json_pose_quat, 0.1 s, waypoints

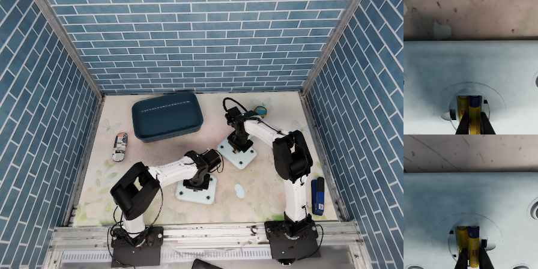R 363 -136 31, -2 1 -100, -74 -68 0, 9. L 192 64 26, -1 1 -100, -20 -98 -1, 9. Camera -112 43 980, 51 -1 -86, -4 -100 -1
{"right": {"position": [0.363, -0.136, 0.031], "rotation": [0.003, -0.916, 0.402, 0.010], "gripper": 0.009}, "left": {"position": [0.192, 0.064, 0.026], "rotation": [0.006, -0.995, 0.101, 0.004], "gripper": 0.009}}

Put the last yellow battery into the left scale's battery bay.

{"right": {"gripper": 0.002}, "left": {"position": [0.194, 0.062, 0.029], "rotation": [0.002, -0.994, 0.106, 0.002], "gripper": 0.002}}
